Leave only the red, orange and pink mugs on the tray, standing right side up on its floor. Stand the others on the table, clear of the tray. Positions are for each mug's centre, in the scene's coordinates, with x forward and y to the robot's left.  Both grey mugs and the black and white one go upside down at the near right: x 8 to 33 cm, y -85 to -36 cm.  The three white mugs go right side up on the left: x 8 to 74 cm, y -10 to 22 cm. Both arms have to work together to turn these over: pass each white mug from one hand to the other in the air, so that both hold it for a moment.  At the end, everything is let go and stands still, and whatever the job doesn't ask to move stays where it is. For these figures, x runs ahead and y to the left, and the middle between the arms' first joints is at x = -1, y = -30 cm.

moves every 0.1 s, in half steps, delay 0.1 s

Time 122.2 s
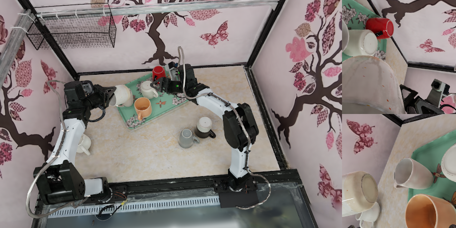C559 R478685401414541531552572547073 L429672386544545578536412530008

R510566517516482451492 L421582502473506569493
R510566517516482451488 L422580500469512567493
R511566515516482451492 L422576495468516567493
R510566513516482451488 L422572493465522563493
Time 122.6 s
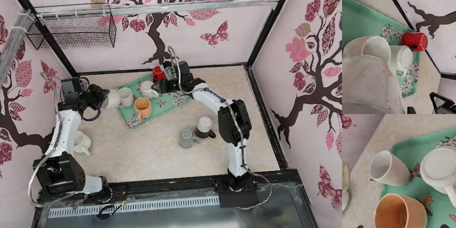C559 R478693406422555531561551561058 L418681387530566569554429544008

R511564511515482450492 L423572492464526561493
R511564511515482450488 L423574487459530556493
R509562510515482450492 L425578483455534555493
R506564507515482450495 L426580480453538550493
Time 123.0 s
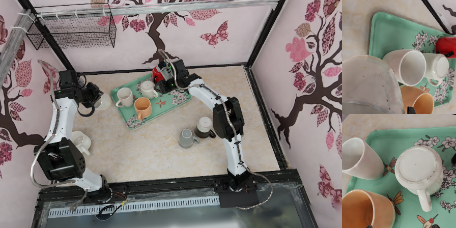C559 R479700411433567533564528571045 L408687389518581555569450552008

R507564505515482450500 L428580476450542546493
R508564506515482450500 L430584471447544543493
R511562509516484451500 L433584468445548538493
R511546500509488463500 L437588463445546533493
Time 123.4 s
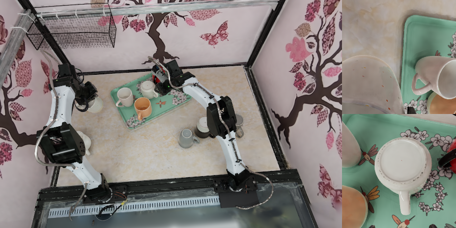C559 R478707414444575537561507579045 L399694391510591540580469551008

R512532492499494476500 L442592458447546528493
R510518487495498487500 L456592455457540521493
R505508487492502492500 L467586454465534516493
R504508486491502496500 L477576458473528513493
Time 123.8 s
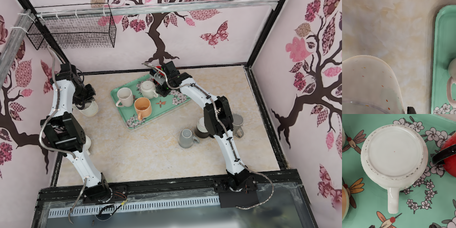C559 R480710415450578538559498581045 L393704391505597525587483547008

R502508486491502496500 L484568461476526510493
R499508487490502498500 L484566465480524507493
R498508488492502499500 L485564470481522505493
R499508491494502500500 L485564470481520505493
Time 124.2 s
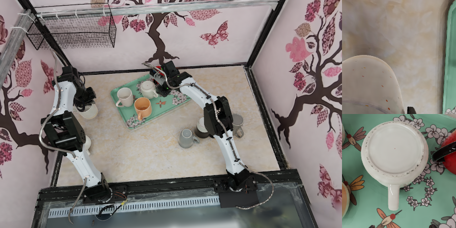C559 R480710414452580536559499581045 L392708390504597524588485545008

R500506494 L486564470481520505493
R501504498 L487564469481520505493
L488558467481522505493
L488558467481522505493
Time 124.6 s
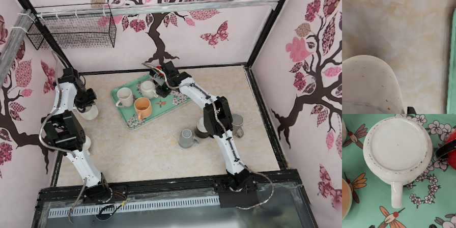C559 R480711413452580536560500580045 L392711390504597524588485545008

L488560467481520505493
L489556465481520505493
L489554465479520504493
L489548465479520504493
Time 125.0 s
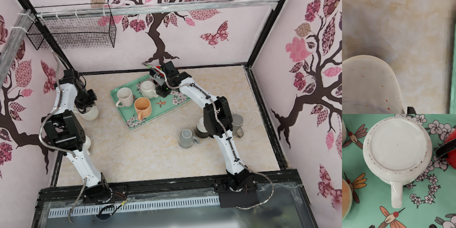C559 R480711413452580536560500580045 L392712390504597524588485545008

L491546466481520505493
L491542466481520505493
L491542466481520505493
L492538466481520503493
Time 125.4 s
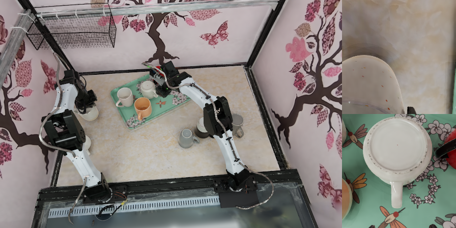C559 R480711413452580536560500580045 L391715389504598521589487544008

L495530470486518503493
L500514478490514502493
L503502488495512502493
L504500491496508500493
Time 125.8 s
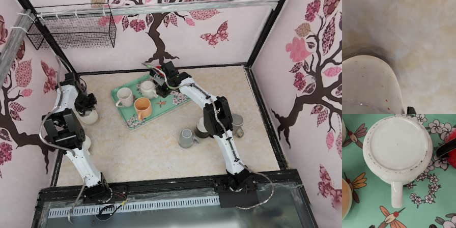C559 R480711413452580536560500580045 L390718387504598517591490540008

L503500493
L503500493
L502500494
L502500494
